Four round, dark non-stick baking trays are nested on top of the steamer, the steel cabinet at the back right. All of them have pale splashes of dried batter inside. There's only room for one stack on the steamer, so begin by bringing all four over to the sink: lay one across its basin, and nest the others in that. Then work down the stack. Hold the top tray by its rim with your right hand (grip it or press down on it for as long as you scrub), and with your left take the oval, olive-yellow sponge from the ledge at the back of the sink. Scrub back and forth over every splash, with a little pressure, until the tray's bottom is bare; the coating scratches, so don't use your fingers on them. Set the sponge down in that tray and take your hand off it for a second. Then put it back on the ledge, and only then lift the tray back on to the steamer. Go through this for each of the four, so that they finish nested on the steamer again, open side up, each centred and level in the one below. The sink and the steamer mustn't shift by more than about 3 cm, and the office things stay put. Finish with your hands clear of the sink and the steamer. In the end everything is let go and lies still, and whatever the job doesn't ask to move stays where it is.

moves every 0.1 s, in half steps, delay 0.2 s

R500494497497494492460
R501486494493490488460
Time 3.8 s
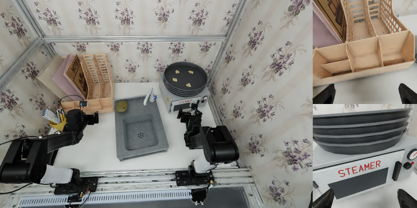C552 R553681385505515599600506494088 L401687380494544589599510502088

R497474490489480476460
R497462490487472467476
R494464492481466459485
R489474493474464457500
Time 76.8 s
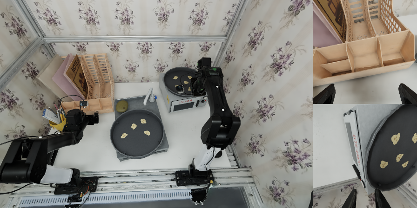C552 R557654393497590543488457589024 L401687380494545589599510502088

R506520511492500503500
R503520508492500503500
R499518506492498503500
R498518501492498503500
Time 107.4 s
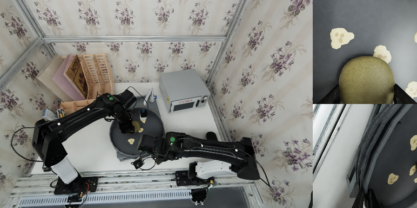C552 R500676314476591534447458573005 L472677346527596506524499403068

L501498492
L498498494
L493498498
L493498501
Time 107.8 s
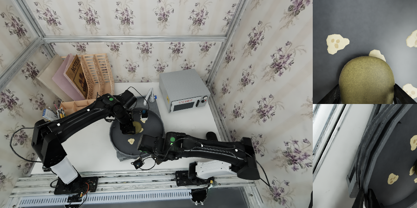C552 R500676314476591534447458573005 L473677345529595505523498403068

L493498501
L493498501
L493498501
L493498501
L493498501
L494498502
L494498502
L495498504
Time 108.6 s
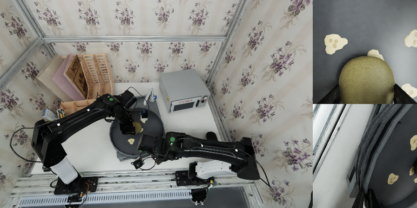C552 R500676314476591534447458573005 L473677345529596504522497403068

L497498502
L498498504
L498498504
L499498506
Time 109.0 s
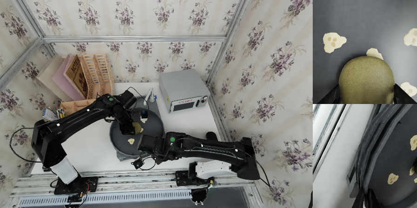C552 R500676314476591534447458573005 L472677344529596504522497403068

L501498504
L471500512504498505490
L443504521505498509490
L439510519504498512490
L429512522503500508490
L425514520
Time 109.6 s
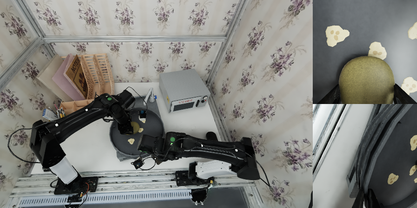C552 R500676314476591534447458573005 L467677346526597506524499403068

L471516512499502496490
L525520503496502488490
L572524495494504482490
L595526492495504484490
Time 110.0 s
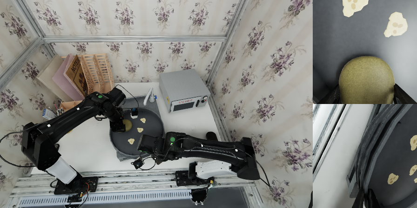C552 R499676314476591534447458573005 L461677348526596507525501403068

L609530494495500486490
L597530498491500489490
L539530511493498501490
L479528522495496509490
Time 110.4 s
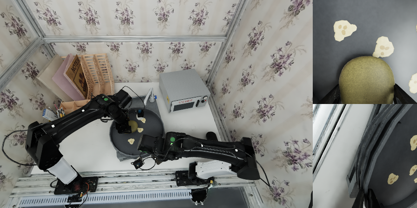C552 R499676314476591534447458573005 L472677347530595508522501403068

L450526526497496515490
L426526532495496514490
L405526534495498514490
L413526525495498514490
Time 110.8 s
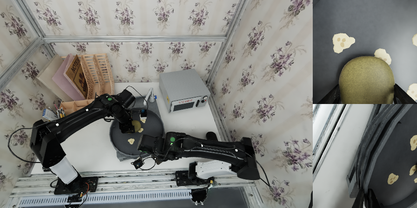C552 R499676314476591534447458573005 L469677350530595508524501403068

L464528490489502506490
L519528460486504498490
L548528445484504492490
L566530431484504492490
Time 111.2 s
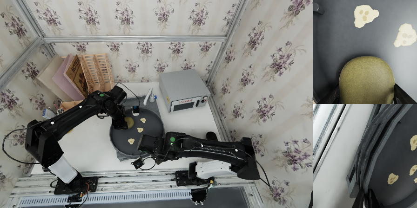C552 R499676314476591534447458573005 L462677353528595510526502403068

L578532424482502494490
L567530436482500496490
L536528426481496502490
L508528415482494506490
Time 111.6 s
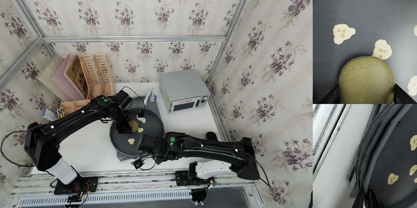C552 R499676314476591534447458573005 L472677344531595508522502402068

L491526403483494511490
L483526389480496510490
L478526390483496511490
L476526410485494509490
